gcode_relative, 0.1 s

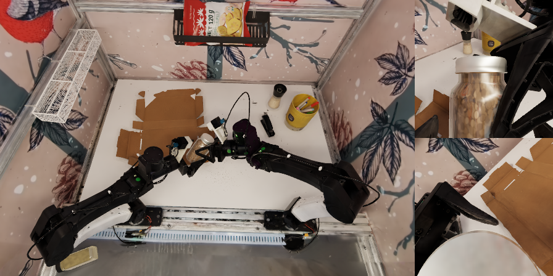R 214 52 191, 11 92 -36, 73 -33 -60, 62. L 203 70 195, 56 -81 -19, -82 -57 3, 90. Camera -160 29 929, 50 1 -87, 3 -100 1

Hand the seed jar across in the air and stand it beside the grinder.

T1 G91 G1 X0.3 Y0.1 Z1.8 A0.4 B-0.2 C0.1 S20.1
T2 G91 G1 X0.0 Y0.0 Z0.0 A0.0 B0.0 C0.0 S90.8
